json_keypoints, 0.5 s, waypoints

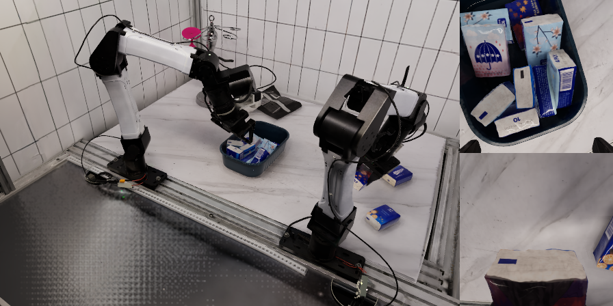R 215 -324 112, 4 26 -97, -34 -90 -25, 42. L 177 34 143, 35 -21 -91, -36 -93 8, 88. Camera -589 -391 718, 69 41 -59, 52 -86 1
{"right": {"points": [210.8, -354.9, 227.7, 226.1, -296.1, 119.6, 204.8, -352.3, 103.9]}, "left": {"points": [135.0, 59.2, 253.1, 156.9, -16.3, 147.6, 196.2, 84.0, 139.3]}}

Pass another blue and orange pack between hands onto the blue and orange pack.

{"right": {"points": [199.5, -401.1, 204.1, 212.8, -372.8, 85.1, 186.7, -421.0, 83.3]}, "left": {"points": [129.2, 55.0, 241.2, 156.0, -2.1, 125.5, 170.8, 106.0, 127.0]}}
